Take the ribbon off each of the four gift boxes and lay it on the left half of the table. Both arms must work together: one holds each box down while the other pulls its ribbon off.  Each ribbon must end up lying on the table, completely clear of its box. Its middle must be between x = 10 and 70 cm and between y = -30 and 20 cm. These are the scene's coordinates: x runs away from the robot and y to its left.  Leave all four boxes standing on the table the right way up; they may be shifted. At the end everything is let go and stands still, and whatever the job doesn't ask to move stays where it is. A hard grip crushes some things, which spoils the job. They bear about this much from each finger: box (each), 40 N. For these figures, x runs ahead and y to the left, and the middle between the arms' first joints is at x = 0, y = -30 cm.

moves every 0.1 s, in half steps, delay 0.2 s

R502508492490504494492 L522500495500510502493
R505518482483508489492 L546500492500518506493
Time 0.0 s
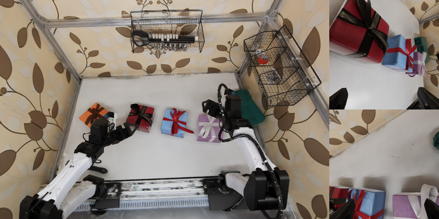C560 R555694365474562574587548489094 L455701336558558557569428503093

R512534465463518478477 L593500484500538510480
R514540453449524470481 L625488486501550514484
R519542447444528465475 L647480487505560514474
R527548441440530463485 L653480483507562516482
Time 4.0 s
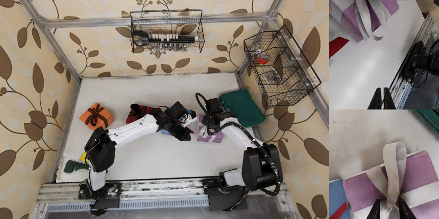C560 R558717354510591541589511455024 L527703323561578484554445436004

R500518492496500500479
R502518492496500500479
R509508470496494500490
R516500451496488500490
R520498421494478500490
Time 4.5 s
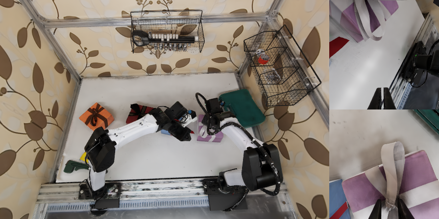C560 R558717354510591541589511455022 L527703323561578484554445436004

R519496401494470500490
R501498396496464500490
R481502397496460500490
R456506406494460500490 L512506507
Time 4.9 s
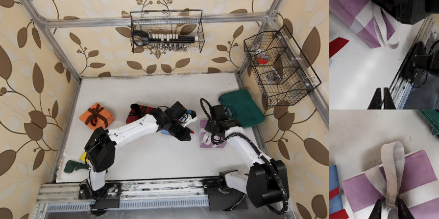C560 R560716343506591542592511463022 L527702323561578484554445436004

R438510413492460500490 L523512513
R439510429492468500490 L539524522500498500500
R451512444494478500490 L549536524
R478510465496492498490 L543536522
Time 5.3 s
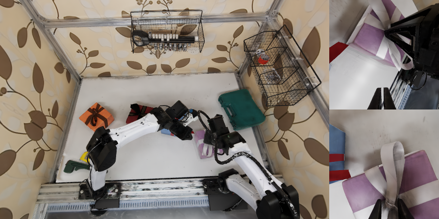C560 R553715329497591542598511484022 L529702325562577485553445436004

R497510482 L535530520
R510506492498506498490 L516516511
R510506494 L506508506
R508506494 L500506502
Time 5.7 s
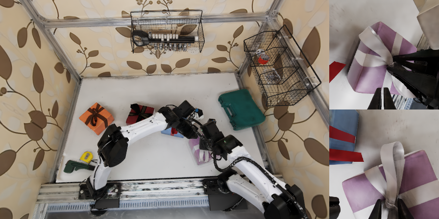C560 R547716324493591540599511491022 L536707328562577485553445436004

R508506496 L500506502
R506504496 L500506502
R504502498 L498508502
L498508500
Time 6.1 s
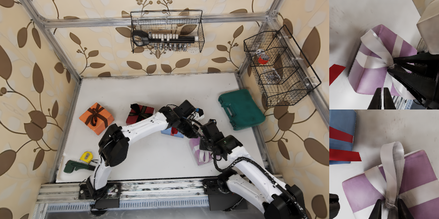C560 R548716324494592540599510490022 L537707328562577485553445436004

L498508500
L498508500
L498506498
hold
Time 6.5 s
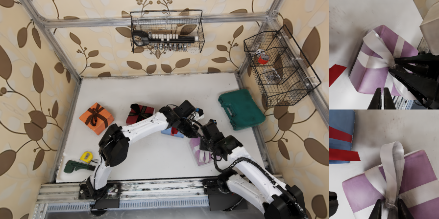C560 R548716324495592540599510490022 L537707329562577485554445436004

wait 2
L496516496500498500500
L494532492500496500500
L491550488
L493550488502496500500
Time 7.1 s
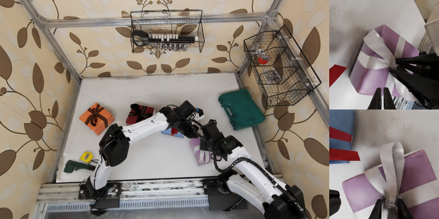C560 R548716324495592540599510490022 L537709328561578485555445437004

L500538496504496496500
L504530502506496494500
R496496502 L500530502504498496500
R492496504 L496534502
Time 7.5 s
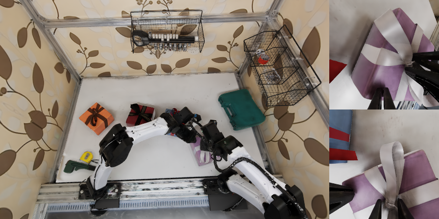C560 R549717323496592539599509489022 L536718326561578485556444438004

R492496504 L492534500
R492496504 L488534497502498508500
R494496504 L486534497500498510500
R494496504 L484534497500498510500
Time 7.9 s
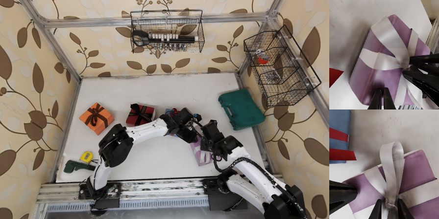C560 R549717323497592539599508489022 L538718327565575486553443437004

R494480504 L484534497500498510500
R494462504 L484536497500498510500
R494432504 L482534497500498510500
R496410502 L482534495497496512500
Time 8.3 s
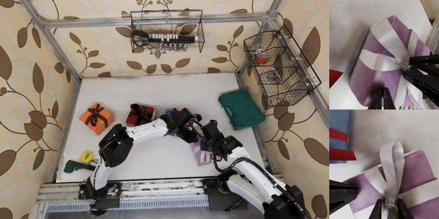C560 R549716323496592539599508489022 L538718327565575487552443437004

R506416490 L482532495497496512500
R515430479490500494490 L480534495497496512500
R517452475486500489490 L480534495497498512500
R519470475484500489490 L480534495497498512500
